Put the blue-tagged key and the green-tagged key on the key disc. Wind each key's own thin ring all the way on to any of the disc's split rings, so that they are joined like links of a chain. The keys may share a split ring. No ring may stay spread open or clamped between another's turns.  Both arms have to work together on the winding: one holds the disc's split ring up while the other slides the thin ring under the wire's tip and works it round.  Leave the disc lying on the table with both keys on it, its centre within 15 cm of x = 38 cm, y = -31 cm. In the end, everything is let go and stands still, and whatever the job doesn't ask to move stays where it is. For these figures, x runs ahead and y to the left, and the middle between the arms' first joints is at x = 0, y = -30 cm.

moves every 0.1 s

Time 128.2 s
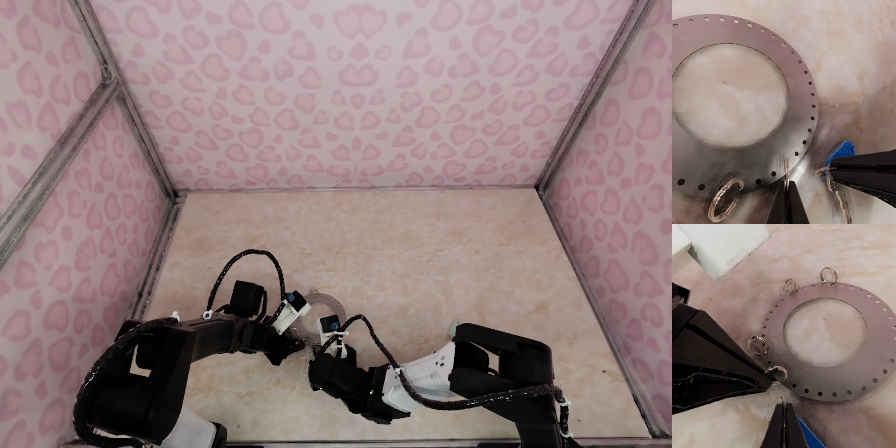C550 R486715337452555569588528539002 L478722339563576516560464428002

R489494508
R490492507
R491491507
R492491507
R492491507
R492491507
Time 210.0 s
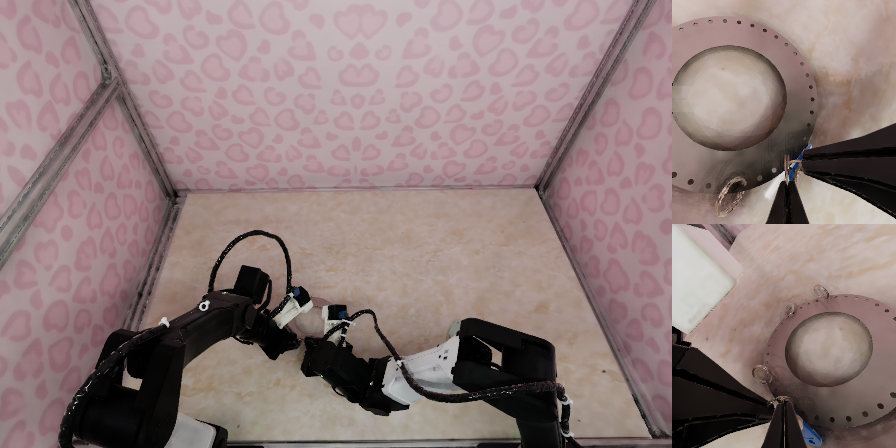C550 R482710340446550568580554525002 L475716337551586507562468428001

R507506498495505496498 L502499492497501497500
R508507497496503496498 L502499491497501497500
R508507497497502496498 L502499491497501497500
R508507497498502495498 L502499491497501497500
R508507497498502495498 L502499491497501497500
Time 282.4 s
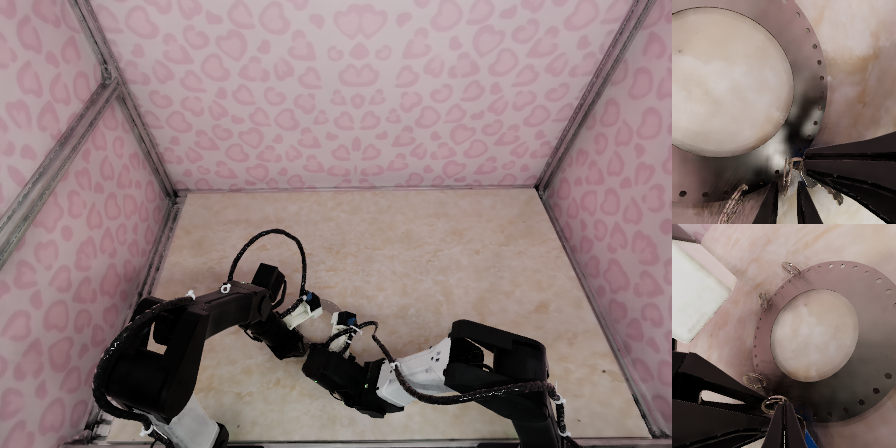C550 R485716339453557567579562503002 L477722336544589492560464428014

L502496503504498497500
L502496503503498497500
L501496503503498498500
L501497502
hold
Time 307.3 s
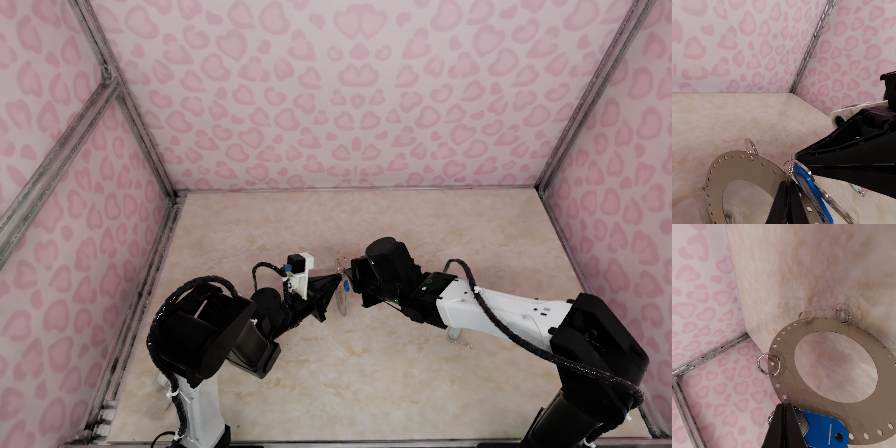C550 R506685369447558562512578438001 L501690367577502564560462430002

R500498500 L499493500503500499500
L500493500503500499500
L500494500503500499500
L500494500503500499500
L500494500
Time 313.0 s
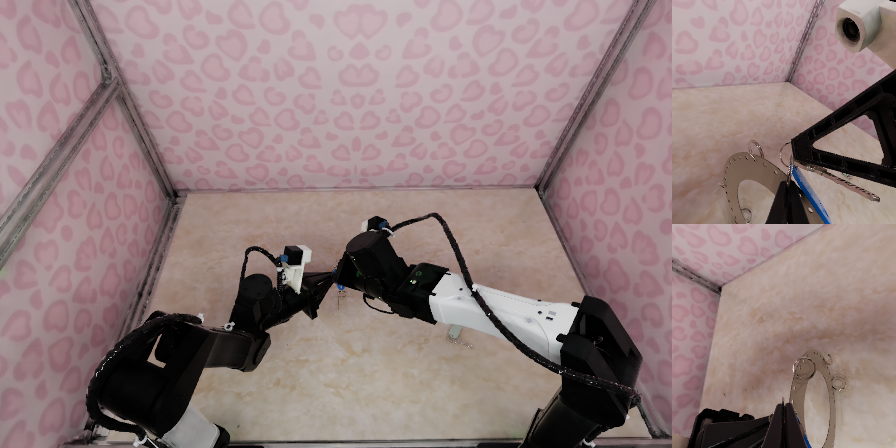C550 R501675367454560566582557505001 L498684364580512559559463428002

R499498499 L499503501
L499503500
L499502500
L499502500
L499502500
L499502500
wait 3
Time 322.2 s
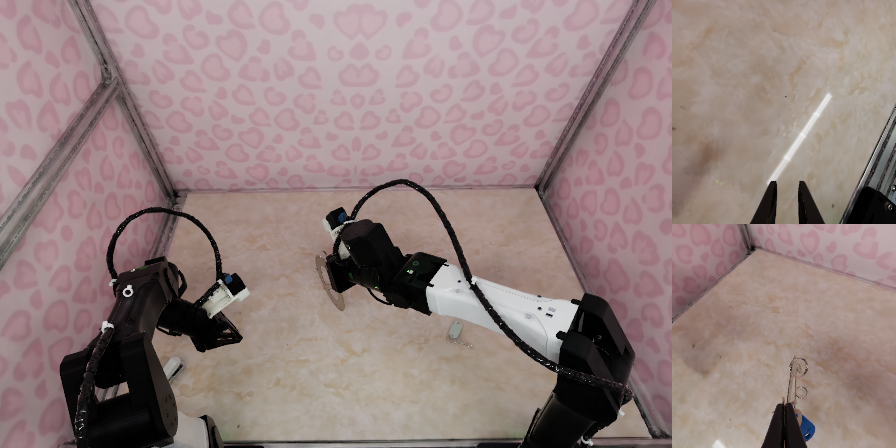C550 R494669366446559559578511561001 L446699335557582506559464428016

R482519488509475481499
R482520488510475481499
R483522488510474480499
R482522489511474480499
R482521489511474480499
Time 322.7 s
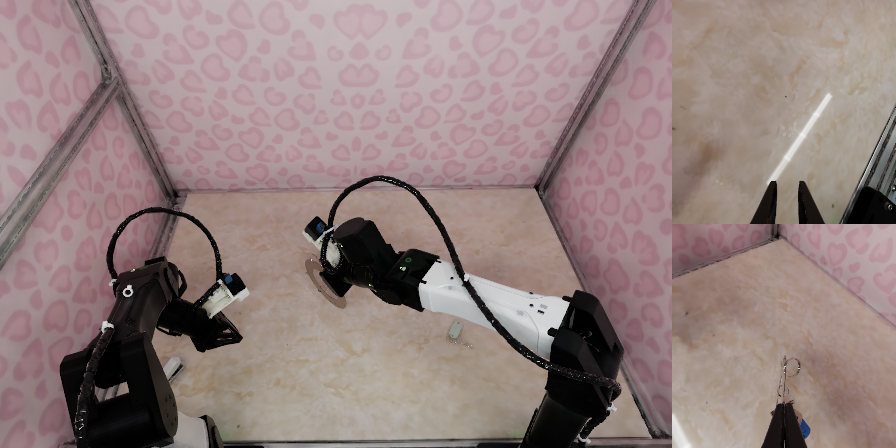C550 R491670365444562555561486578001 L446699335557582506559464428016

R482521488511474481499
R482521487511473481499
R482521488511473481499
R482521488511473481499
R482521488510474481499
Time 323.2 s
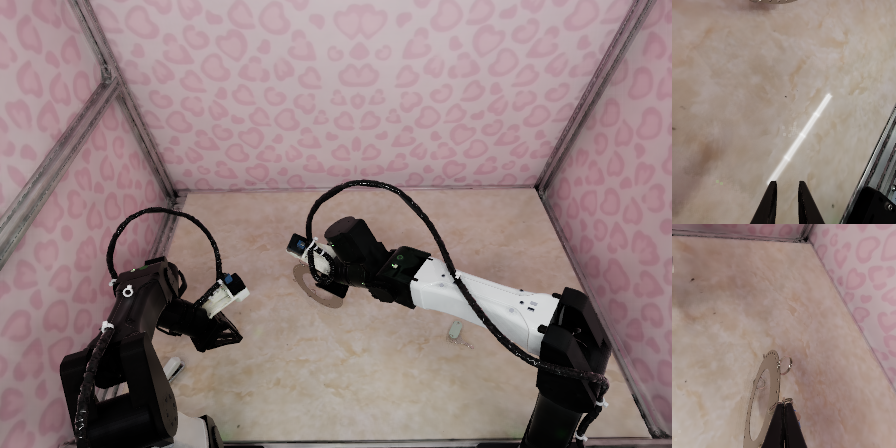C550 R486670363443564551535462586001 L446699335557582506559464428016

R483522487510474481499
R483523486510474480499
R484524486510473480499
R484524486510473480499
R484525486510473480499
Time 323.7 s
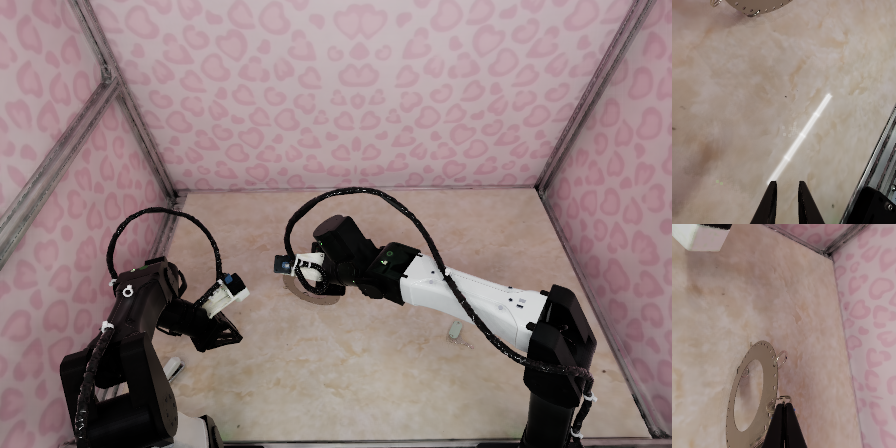C550 R482671362444567548504444583001 L446699335557582506559464428016

R485525486510474480499
R484525485510474480499
R485525485509474480499
R486525486510474480499
R487526486510474480499
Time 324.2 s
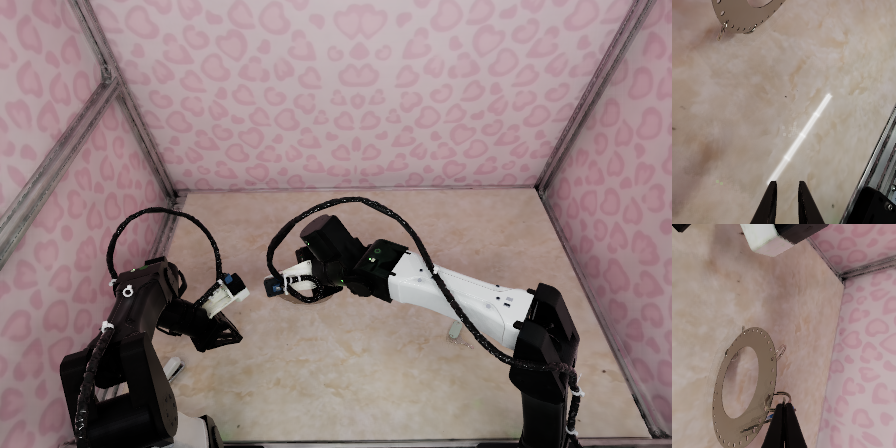C550 R478672360445570545472434569001 L446699335557582506559464428016

R487527486510474479499
R487527487510474479499
R490527488506481483499
R492527488506481483499
R492528488506481483499
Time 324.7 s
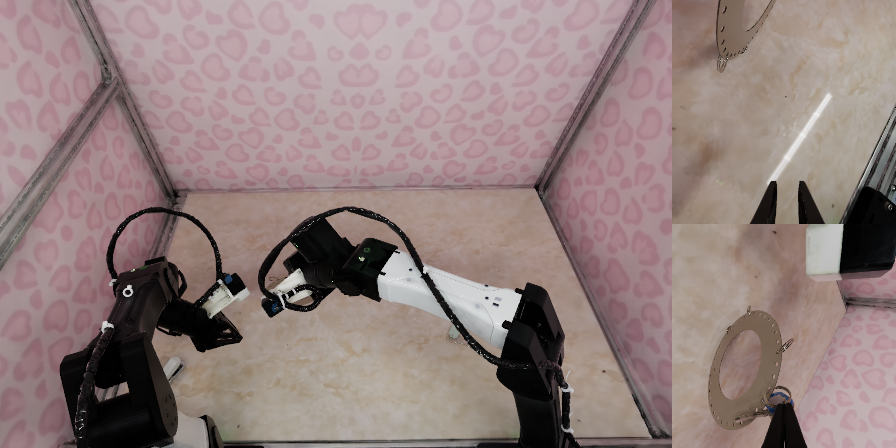C550 R475673358447573543447432551001 L446699335557582506559464428016

R492526490505484485499
R491527489505482484499
R491527489506481482499
R492527490505484485499
R495527490502488488499
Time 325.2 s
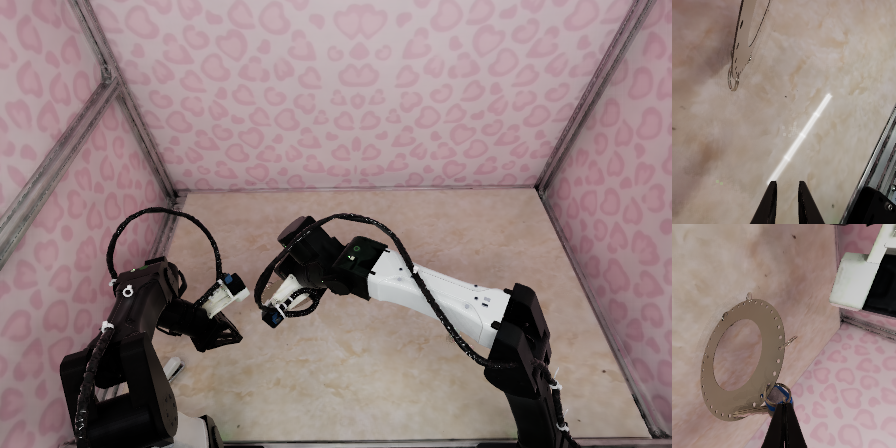C550 R473673357449575542432435533001 L446699335557582506559464428016

R498528490499492490499
R499527492498494492499
R498526492497495493499
R497526492496496494499
R498524492496497494499
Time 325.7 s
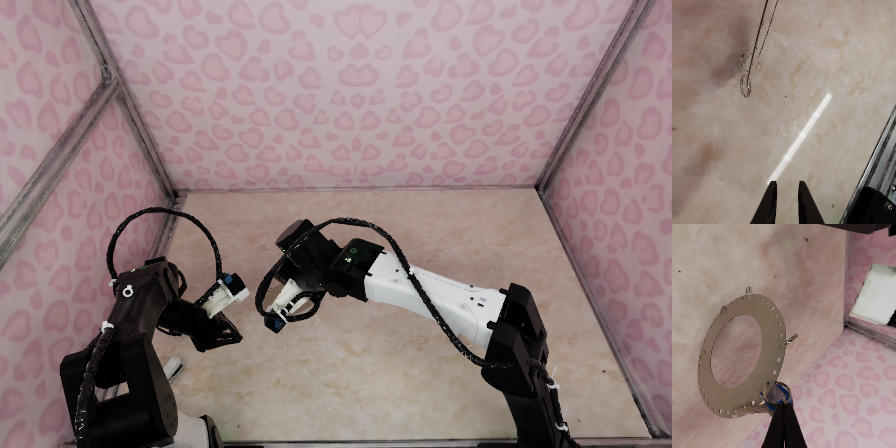C550 R473677356451577541427438530001 L446699335557582506559464428016

R499518494497498496499
R500508496
R500500498
hold
hold
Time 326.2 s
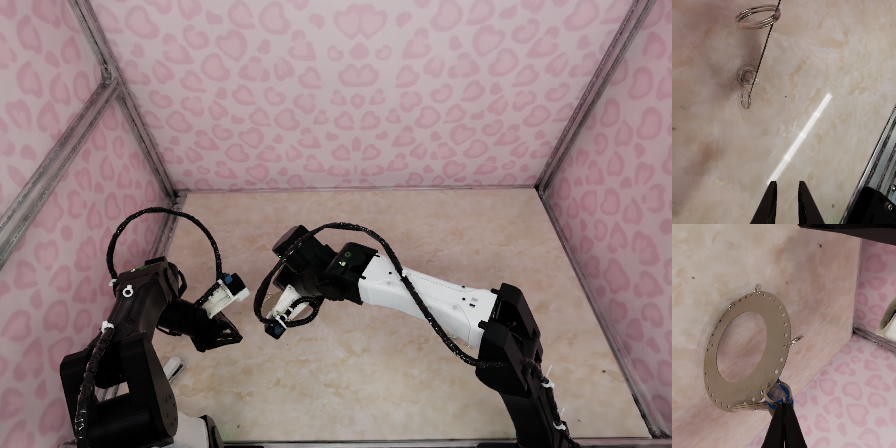C550 R472680355453579539425441530001 L446699335557582506559464428016

hold
hold
hold
hold
hold
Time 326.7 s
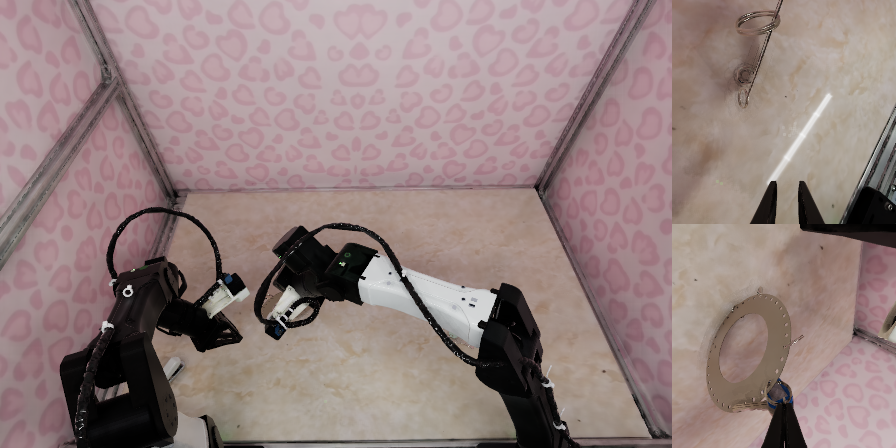C550 R472680355453580538425441530001 L446699335557582506559464428016

R500498500
R500497500
R500497500
R500497501
R500497501
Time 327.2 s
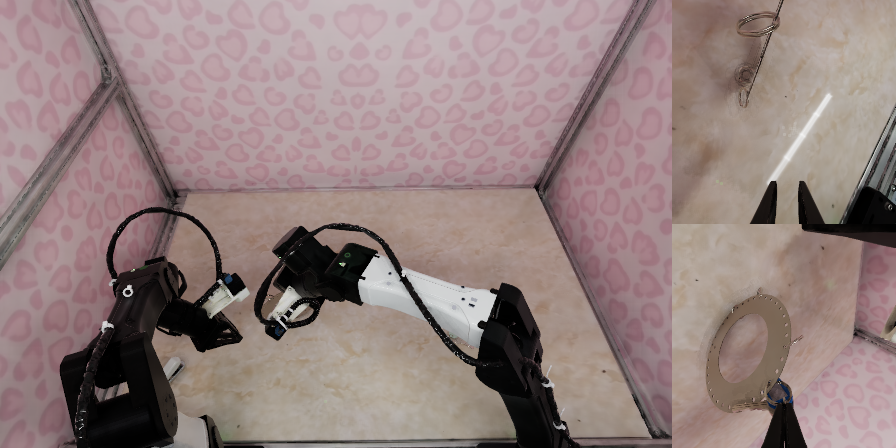C550 R473681355453580538425442530001 L446699335557582506559464428016

R500497500
R500497500
R501500497
R503502494
R504504492500501501499
R504503490
R509502482500503501499
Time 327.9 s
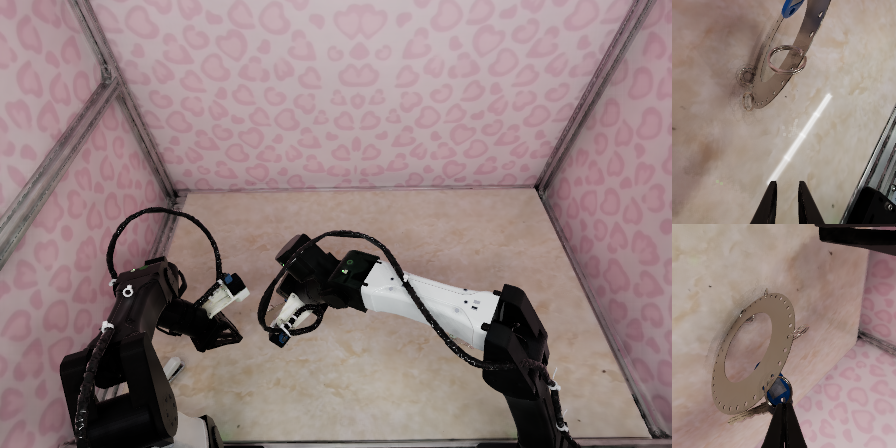C550 R474684352454580537424442530001 L446699335557582506559464428016

R517503475500504501499
R526505473500505501499
R530505477501505502499
R534508490502506503499
R535512499502507503499
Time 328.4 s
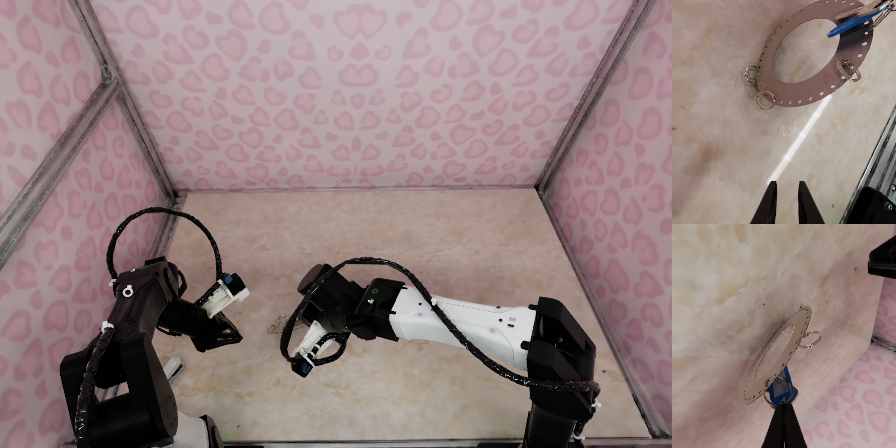C550 R486689339455582536423444532001 L446699335557582506559464428016

R523507505502506503499
R521508513502506503499
R524511520502506503499
R524511518502505502499
R524515520501504501499
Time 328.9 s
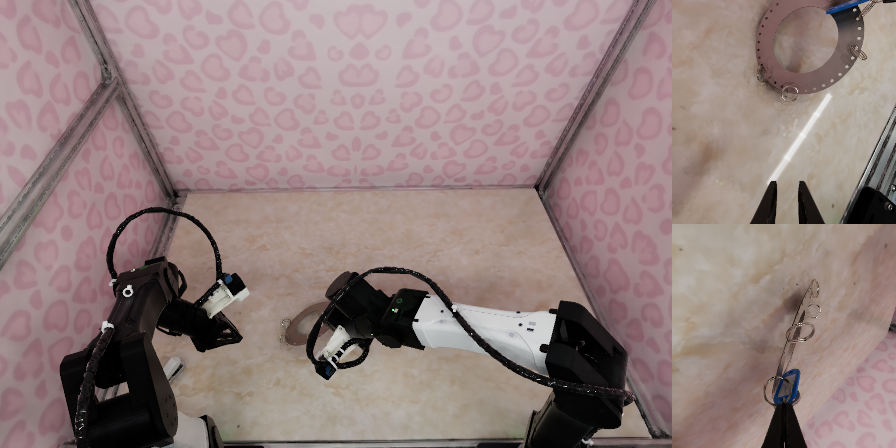C550 R497696342457582538426444537001 L446699335557582506559464428016

R520516520502502502499
R516514517
R518519519501501501499
R514519520
R511516517501500502499
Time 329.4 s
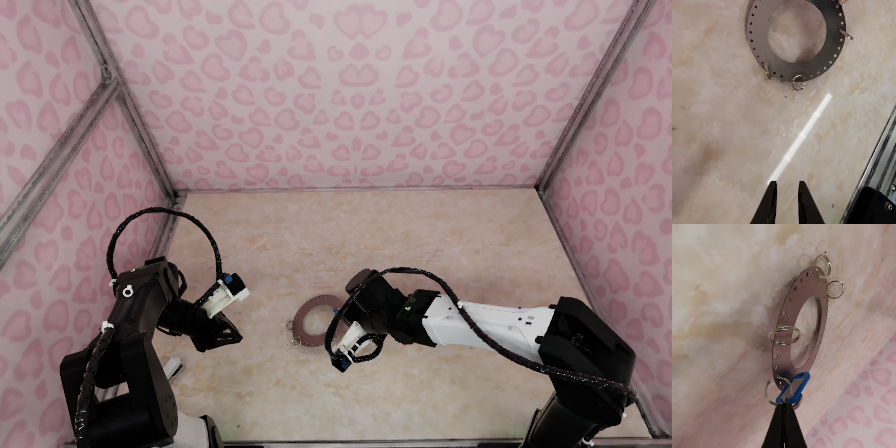C550 R505703348458582540427443539001 L446699335557582506559464428016

R510520515501501501499
R506521511
R506524510
R507526510
R506524508499501499499
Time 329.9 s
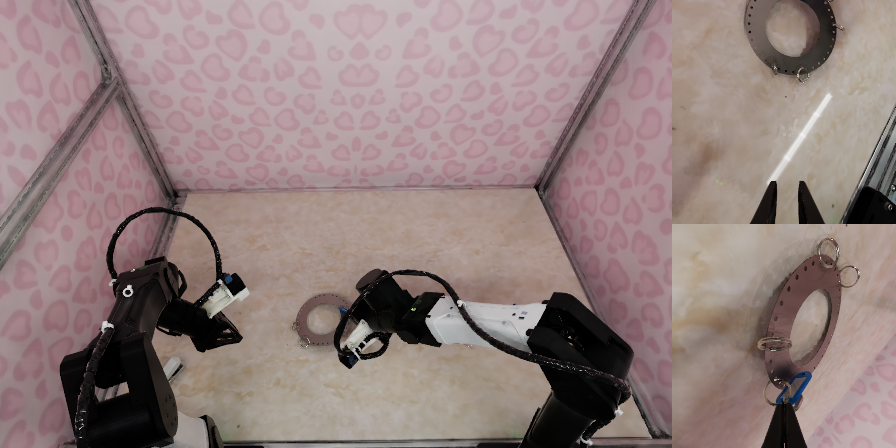C550 R508708351457580541429442539001 L446699335557582506559464428016

R504521505
R503519504
R504519504
R505520504
R505521504498501498499
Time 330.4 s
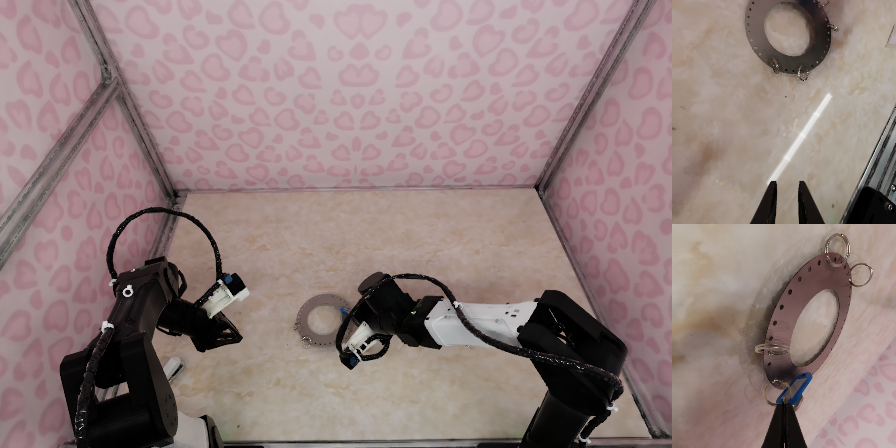C550 R509712352456580542429441539001 L446699335557582506559464428016

R505519503498501498499
R504516503498501498499
R504514502498501498499
R504513502498501498499
R504513502498501497499
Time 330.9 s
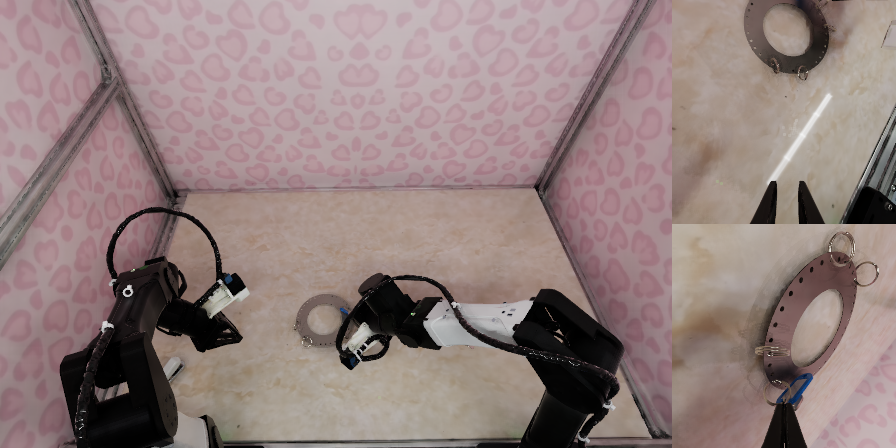C550 R509713352456579542430441539001 L446699335557582506559464428016

R504513502498501497499
R504511501498501498499
R503505501
R501502501
R501502500
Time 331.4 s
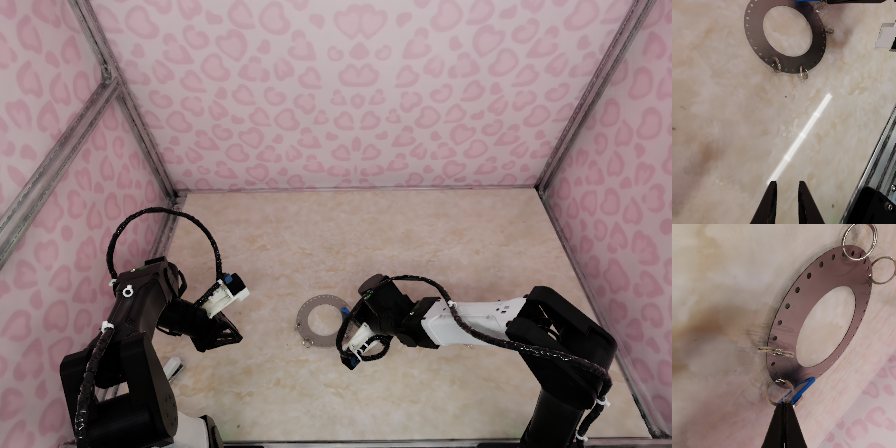C550 R510716353458581541429442540001 L446699335557582506559464428016

R501502499
R501502499
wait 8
R500502500
R500505500
R500504500500500500518
R500502500500500500518
R499500501500500500513
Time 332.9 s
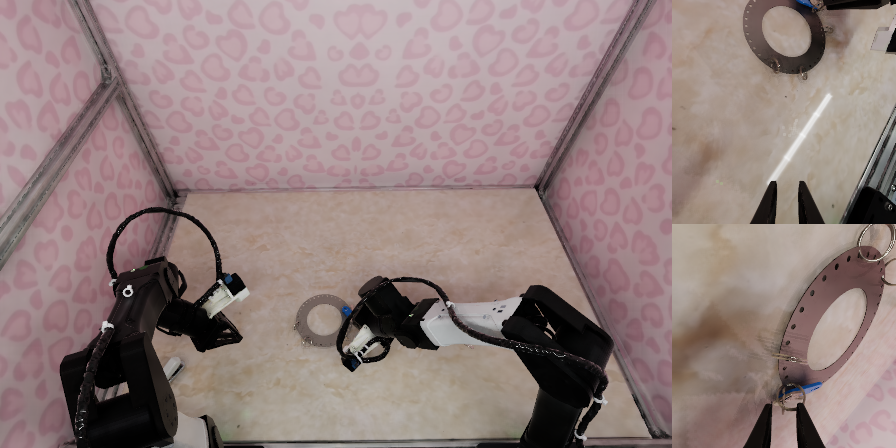C550 R510718353459581541429443541018 L446699335557582506559464428016

hold
R499499501
R499498501
R500494499
R502489498
R506480494
R510470491
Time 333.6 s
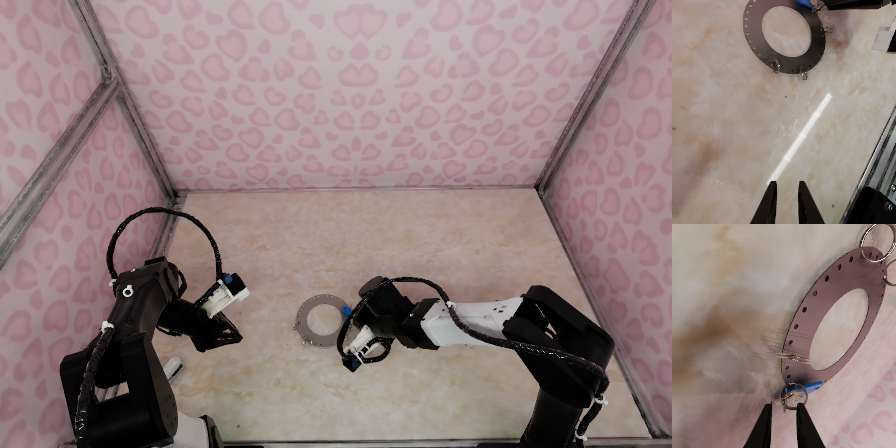C550 R511716352459582540428444541018 L446699335557582506559464428016

R508472492
R506481493
R505494494
R505499494
R504497495
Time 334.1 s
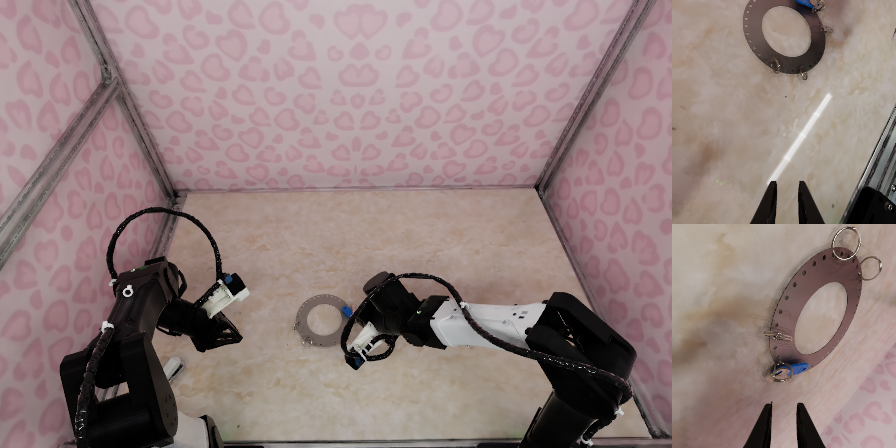C550 R512711351458581541429443541018 L446699335557582506559464428016

R503497496
R502496496
R501495498
R500496499
R500498500
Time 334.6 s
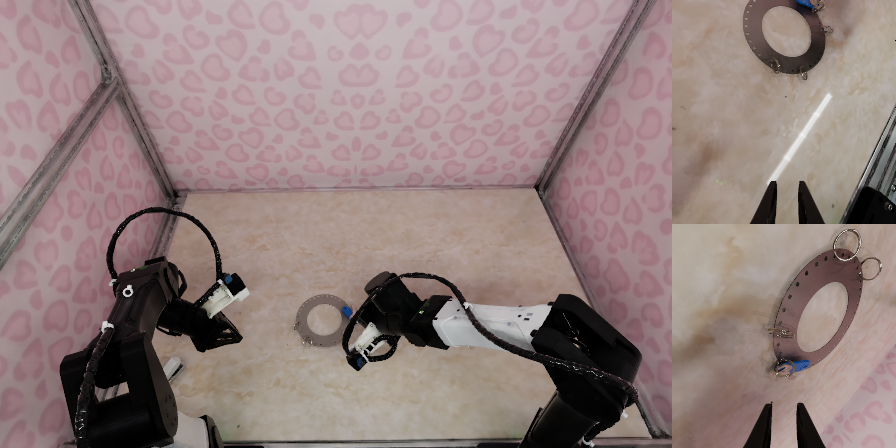C550 R513710350459581541429443541018 L446699335557582506559464428016

hold
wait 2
R505498500498507500500
R509495500495515501500
R513492500493521501500
R514490500492525501500
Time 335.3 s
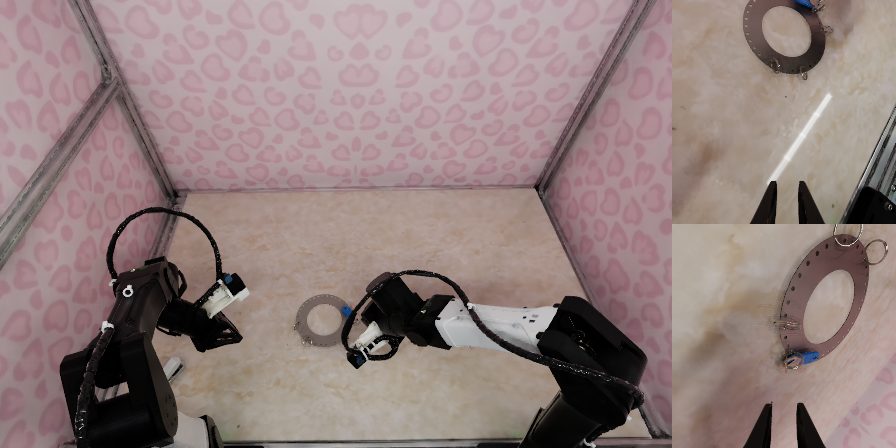C550 R516710350464584541434446553018 L446699335557582506559464428016

R512488501492526501500
R510486502492527502500
R511486502492527502500
R513487501492527502500
R513488500492527501500
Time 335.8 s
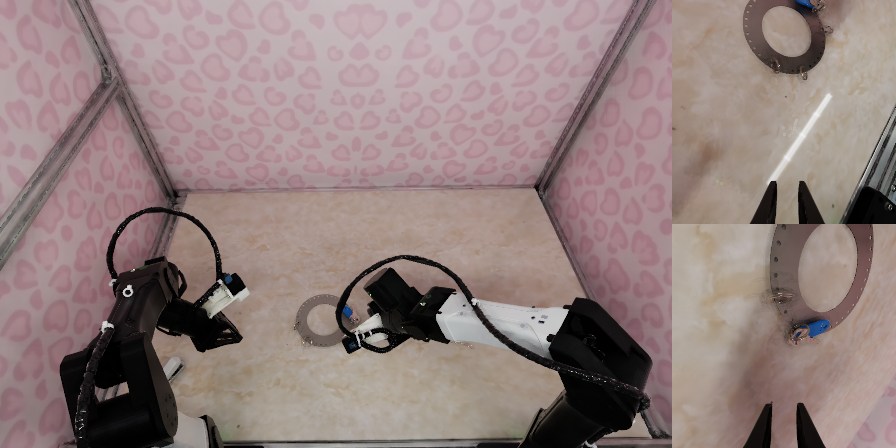C550 R521707349476588540455453576018 L446699335557582506559464428016

R513488499492528501500
R513488499492528501500
R513490499492527501500
R514492498491527501500 L504501501499499500500
R514494499491527500500 L507503501498499499500
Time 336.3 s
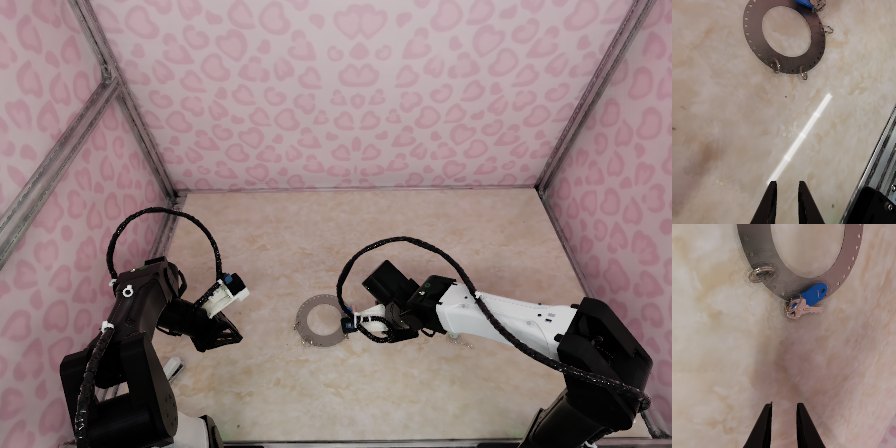C550 R525703349486592537483461591018 L446699335557582506560464428016

R515495499491528500500 L510504502498499499500
R516498499491528499500 L512505502497498499500
R517502500490528499500 L514506502496498498500
R518503500489528498500 L514507501496498497500
R518503500489528498500 L514508500495497497500
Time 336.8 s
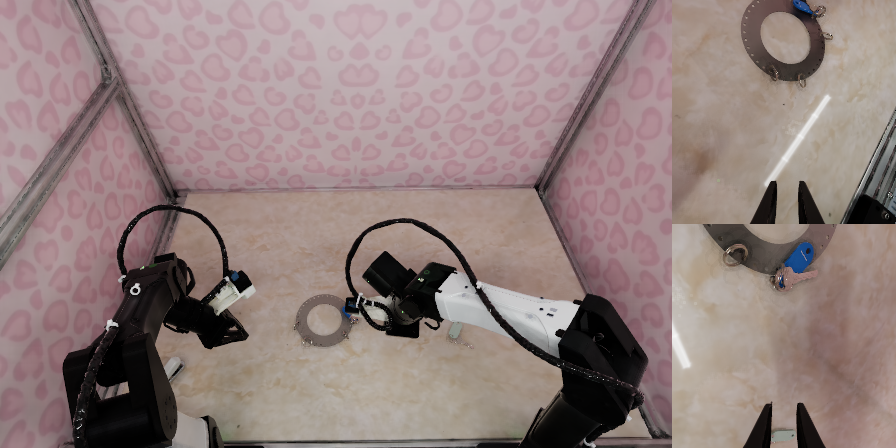C550 R530701348496595530513471595018 L449699336557582505560463429016

R516502499489528499500 L514509500495497497500
R516503497489527499500 L515509500495497497500
R515503497489527500500 L515510500495498497500
R514504497493527498500 L514510500495498497500
R513504497497527496500 L514510500495498497500
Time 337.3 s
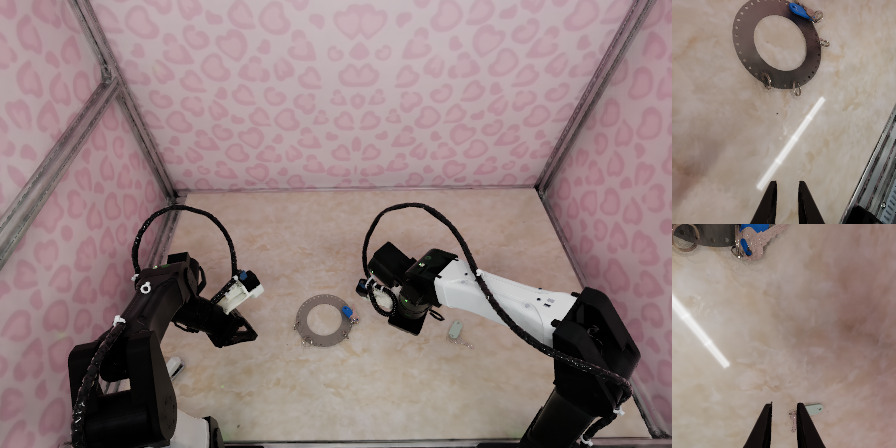C550 R536700348504598520544480588018 L453701337558581503561459432016

R513505498500527494500 L514510500495497497500
R514504500503527493500 L515510500495497497500
R514504502505527492500 L515511500495497497500
R514503502506526491500 L514511500495498497500
R513504502506526491500 L514512500495498498500
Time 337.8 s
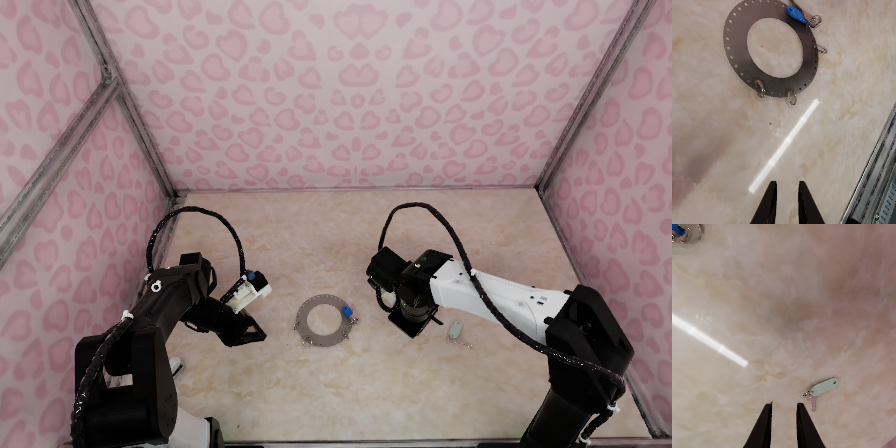C550 R541702347515597520568475569018 L458703337560580501561455435016

R514503502506526490500 L514512500495498498500
R514503502506526490500 L514512500495497498500
R515503502506526490500 L514512500495497497500
R515504501506526490500 L514512501495497497500
R516505500507526489500 L514512500495498497500
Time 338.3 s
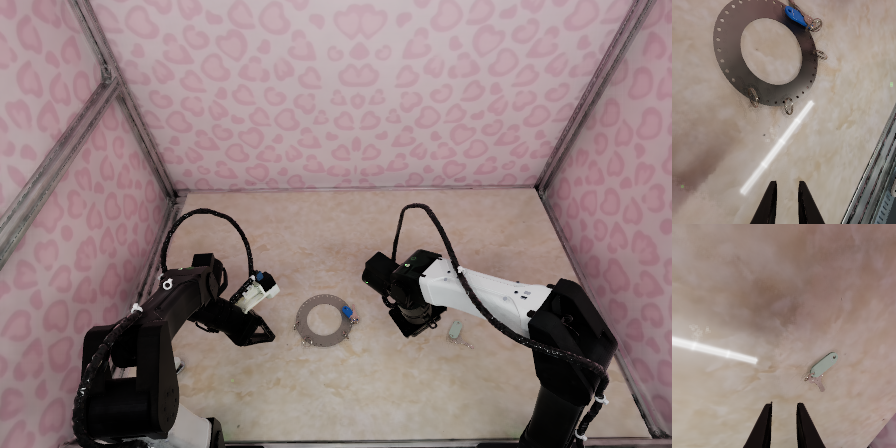C550 R545704347529594518584466543018 L462706338561579499562451438016

R516505500507526489500 L514513500495498497500
R516505500507526489500 L514513500496498498500
R516505501507525489500 L515513500496498498500
R517506501506525489500 L515513500496498498500
R518507500506525488500 L514513500496497497500
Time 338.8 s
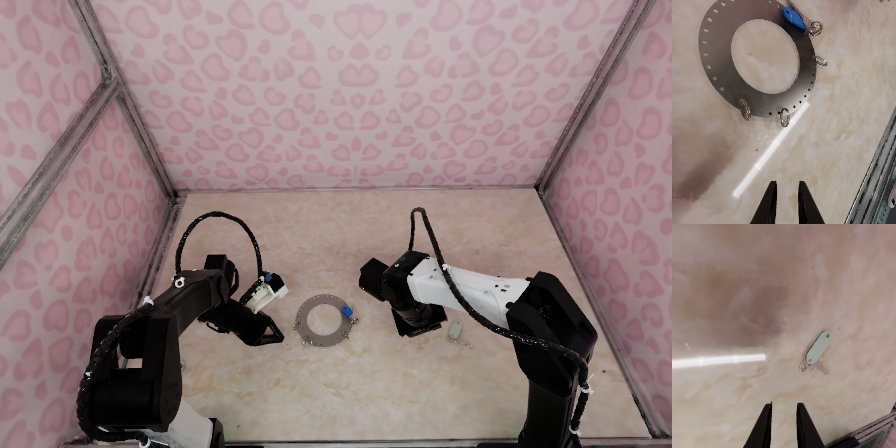C550 R549707346540591513590458513018 L467709338563578497561448441016

R519507500506526488500 L514514500495497497500
R520507500506526488500 L514514500495497497500
R521507501506526488500 L514514501496498498500
R520506501506524488500 L513513500496498498500
R519506500505521488500 L512512500496498498500
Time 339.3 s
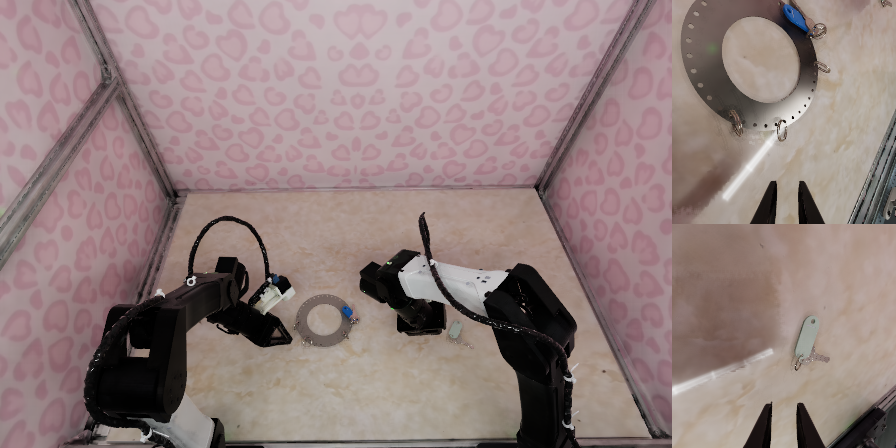C550 R554711346550587504586452483018 L471712339564576495562444445016

R517504500504518489500 L511511499497498498500
R516503500503516489500 L510511499497499498500
R515503500502515489500 L510511498497499498500
R515504499502515489500 L510511498497499498500
R515503498501512490500 L509510498497499499500
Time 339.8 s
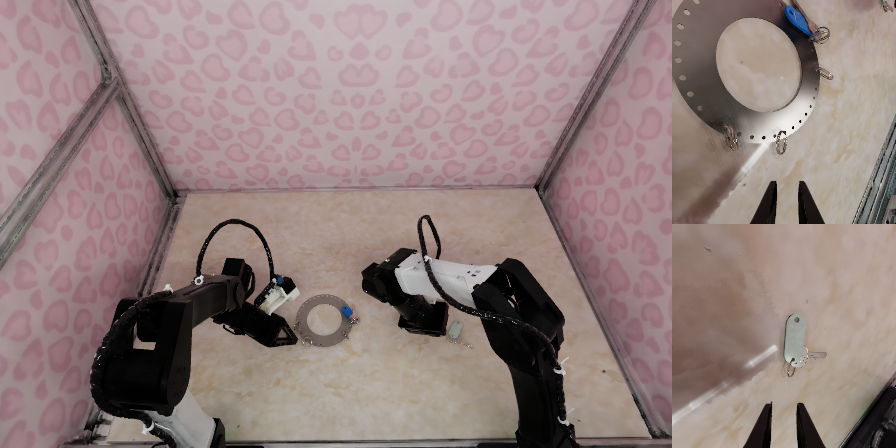C550 R557713346554584497578449463018 L473715339566575494562442447016

R513501498500508491500 L507508497
R510499499499504493500 L504506497
R509499499498502493500 L503505497
R508499499497501493500 L503505496
R508499499497501493500 L503505496
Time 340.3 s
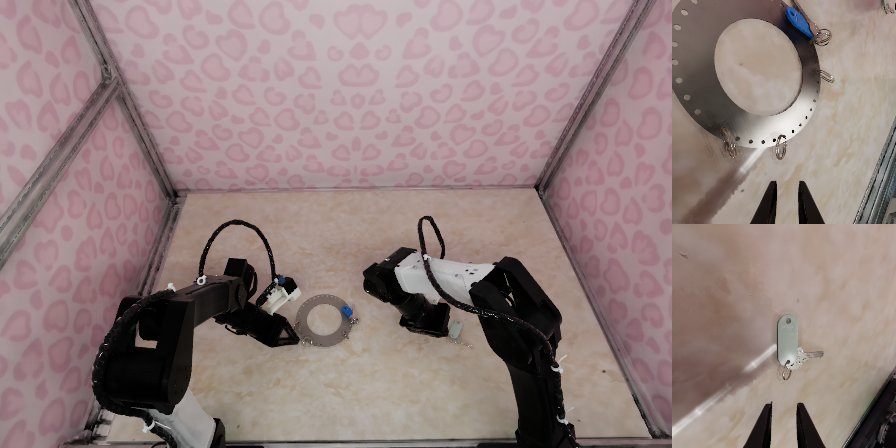C550 R558713346556583495574447458018 L474715340566575494562441448016

R508499499497500494500 L503505496
R507498499499499495500 L502504497
R504497500500499497500 L501502499
R502499501
hold
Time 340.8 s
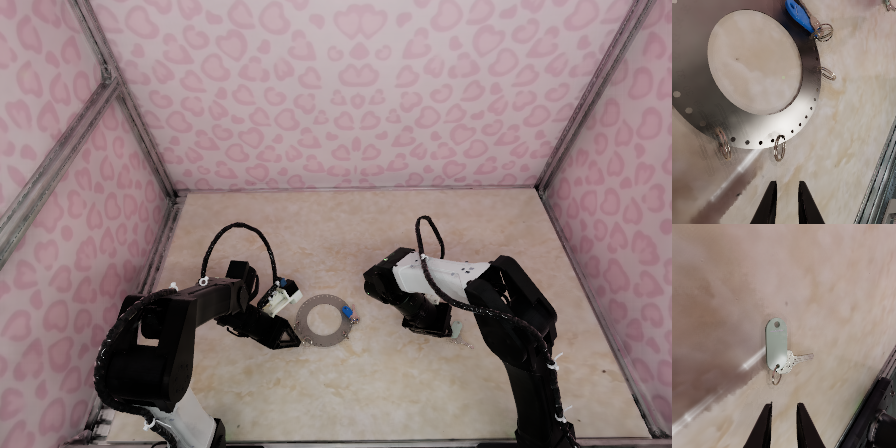C550 R560713346560580494571443459018 L475716339566575493562441448016

hold
hold
hold
R501504501 L501503501500499498500
R504507501501500502500 L502506502500497497500
R507511502501500503500 L503509502501496496500
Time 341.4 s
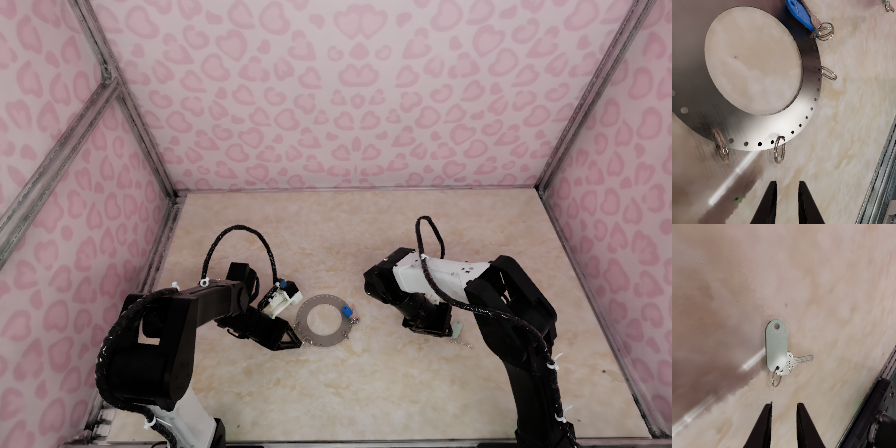C550 R560714346560580494571443459018 L475718338567574493561439449016

R509513502502500504500 L502508504501496495500
R506510503502499504500 L502505506502496496500
R502507504503498504500 L503503508502497497500
R499504504503498504500 L503502506502498498500
R501504503502498504500 L503502506
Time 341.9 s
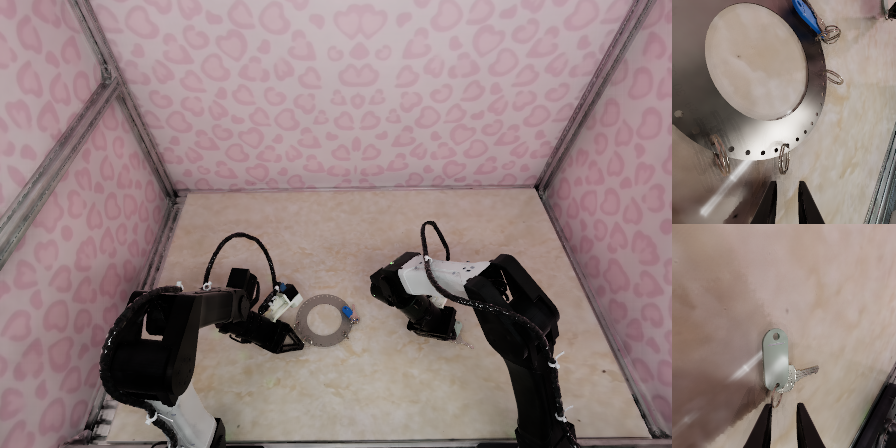C550 R563717346560580493571443458018 L476720339570571496561437451016

R502503503502498503500 L504504504
R503504502502498503500 L504504503
R502503502502498503500 L505504502
R501502502502498503500 L503503503
R500500503502499503500 L501502503
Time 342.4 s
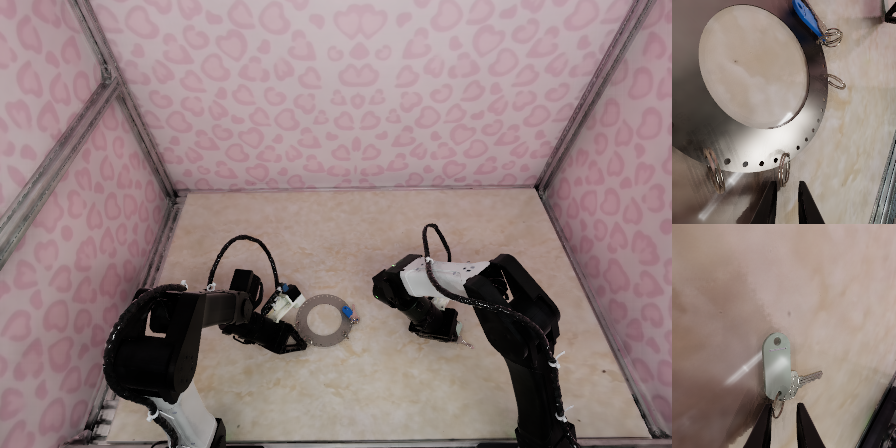C550 R564719346560580493571443458018 L478722339571570496560437451016

R500499503502499503500 L500502502
R500499502502499503500 L499502501
R499499502502498503500 L499502501
R499498502502498503500 L499502501
R498497502502499502500 L499502501
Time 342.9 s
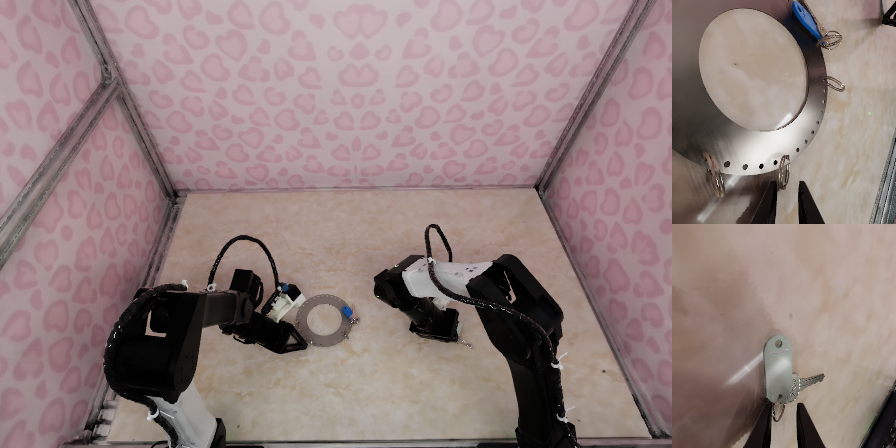C550 R564719346558581494573445459018 L478721339571570497560437451016

R499498502 L499502501
L499502500
L499502500
L499502500
L499501500
L499501500
L498502500
L498501500
R500500499500500500492 L499501500500500501495
R500500499500500500492 L499501500500500502495
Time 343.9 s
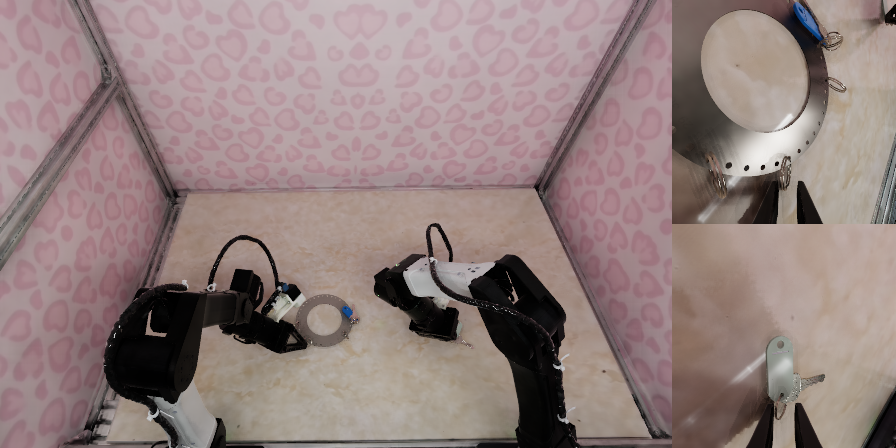C550 R564719346558582495573446458013 L478722340571570497560437451013

hold
hold
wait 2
L499500499500500500495
L499500499500500500495
L500499499500500500495
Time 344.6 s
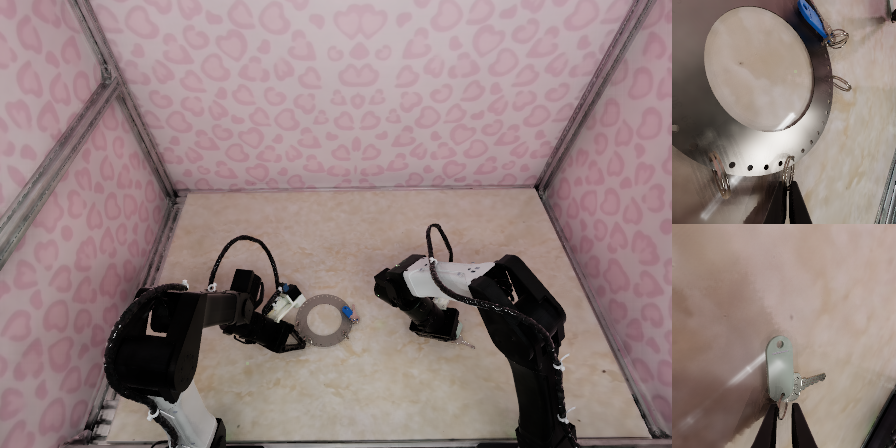C550 R564719346558582495573446458011 L478722340570571497561438451004

hold
hold
hold
R500500500500500500489 L500498500500500499505
R500500500500500500489
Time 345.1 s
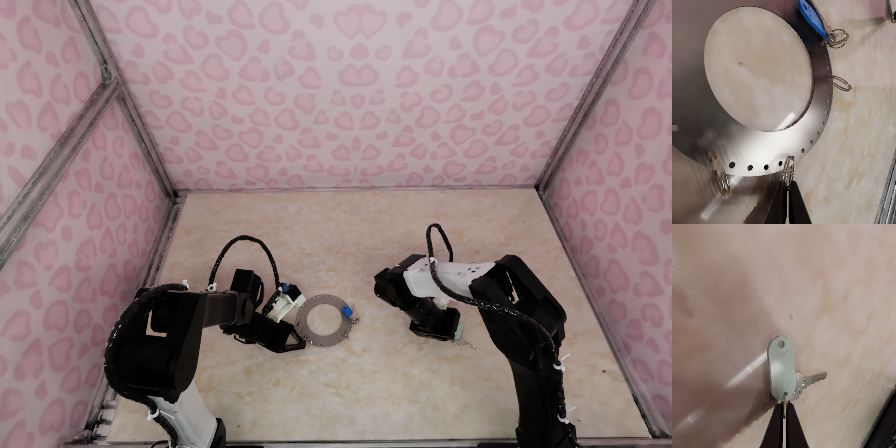C550 R564719346558582495573446458003 L478722340570571497561438451004

hold
hold
hold
hold
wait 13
R500499500500500500514 L501499501501505506500
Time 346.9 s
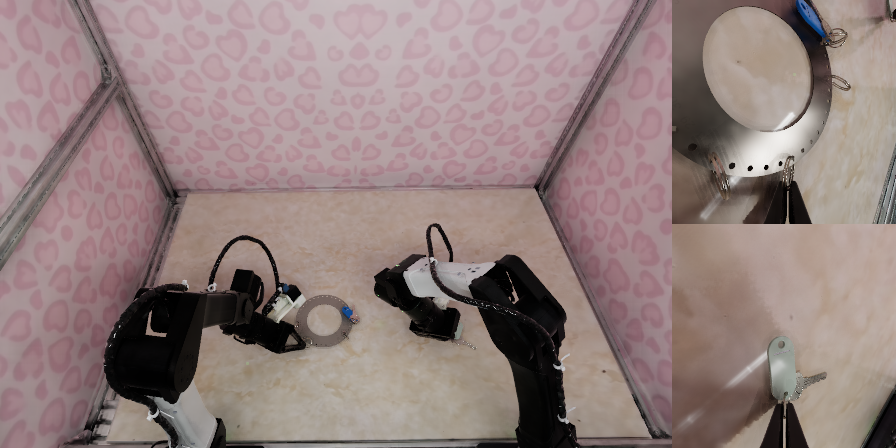C550 R564719346558582495573446458004 L478722339570571496561438451004

R501499500500500500507 L500498501501509512500
R502499500 L499497502501512518500
R503500499 L497498503501514522500
R503500500499493499500 L494501501500514524500
R503500501498486497500 L492504498499514525500
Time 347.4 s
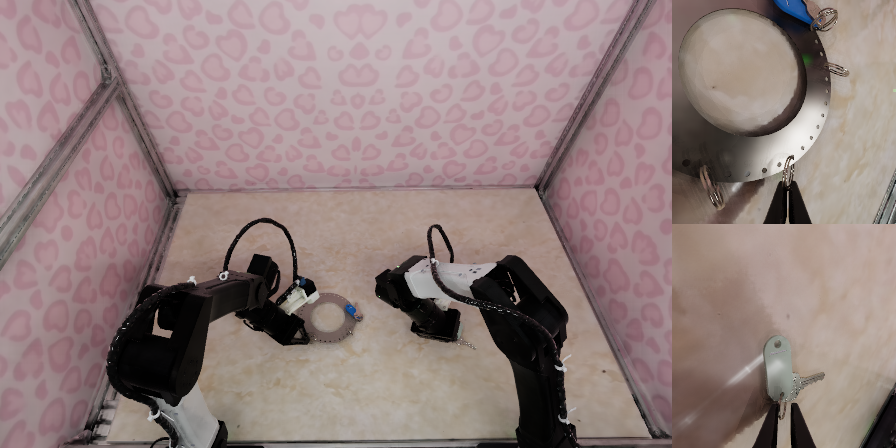C550 R565719345558581496574445460010 L480718341556582489561450439004

R502500502498487497500 L490507496498513526500
R501500503499491498500 L489509496497513527500
R498500503500495499500 L488509496497513528500
R498500502501496500500 L488508497498513528500
R498500501 L488508497498514528500
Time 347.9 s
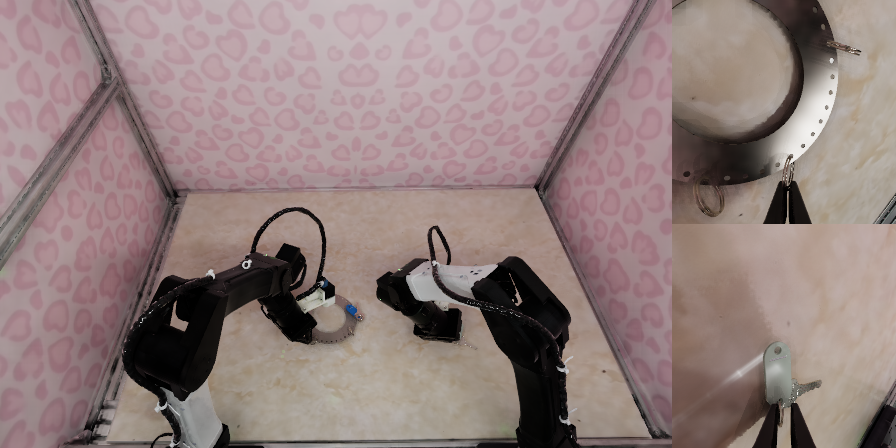C550 R566719346560580499575443467010 L481718341530594482560467427004

R497500501 L487507498498514528500
R497499501 L486507498498514528500
R498500501 L486506499499513528500
L486505499499514528500
L486505499499514529500
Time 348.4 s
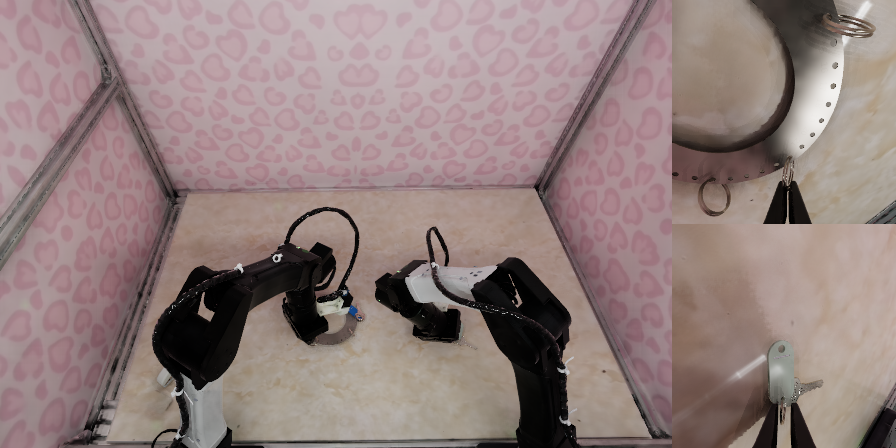C550 R566719346560580501576443468010 L481718341501598479552482416004

L486505499499510523500
L485504499499505517500
L484503500500502512500
L487503501500501509500
L490504502500500507500
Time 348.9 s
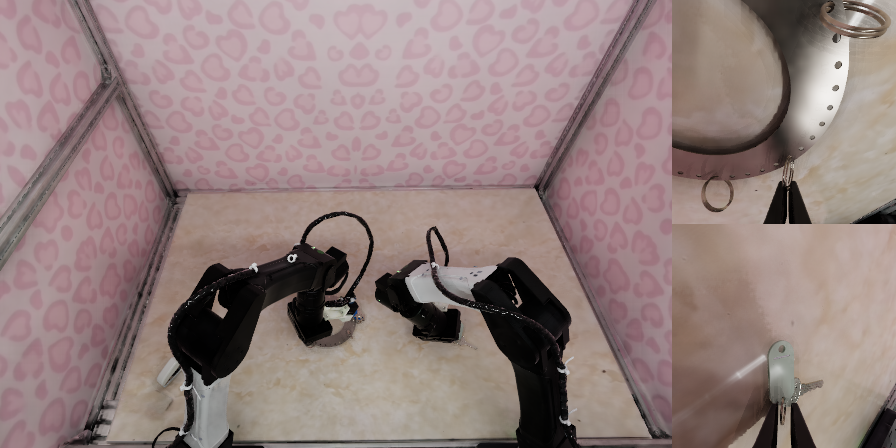C550 R566719346560580501576444468010 L480718340488597480547488413004

L491504501499500507500
L492504501499500506500
L495503501499500504500
L497501500
hold
